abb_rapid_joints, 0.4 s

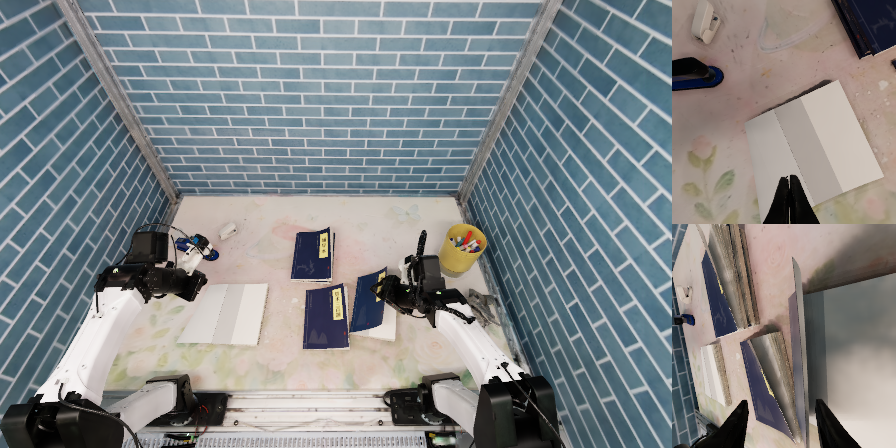R joints 7 63 35 -27 -28 38, 262 -191 111, 44 53 -72, -20 -73 -66, 49. L joints 5 63 55 -54 15 26, 265 280 173, 47 -22 -85, -43 -90 0, 0. Camera -134 -58 887, 64 -1 -77, -1 -100 1
T_ROB_R: MoveAbsJ [7.1,63.0,35.1,-26.7,-28.1,37.6], vmax, fine, tool0;
T_ROB_R: g_MoveTo 49.3;
T_ROB_L: MoveAbsJ [4.5,63.2,55.2,-53.9,14.9,25.7], vmax, fine, tool0;
T_ROB_L: g_MoveTo 0.0;

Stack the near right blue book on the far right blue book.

T_ROB_R: MoveAbsJ [5.5,63.5,34.1,-25.9,-29.9,36.0], vmax, fine, tool0;
T_ROB_R: g_MoveTo 6.9;
